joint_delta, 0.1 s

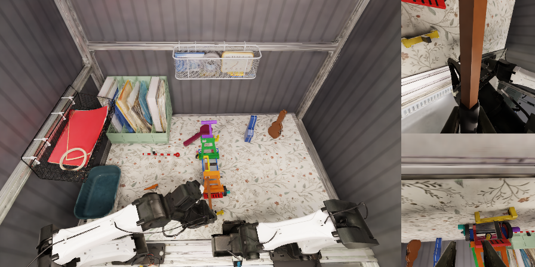R joints 91 86 48 -49 34 -92, 85 -59 71, 55 7 -83, -4 100 6, 30. L joints -66 56 49 -40 14 -73, 77 26 197, 3 -70 -71, 3 -71 70, 17. Camera -107 67 894, 63 -1 -78, -2 -100 0

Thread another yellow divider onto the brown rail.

R520527507537554431501 L500500500500500500483
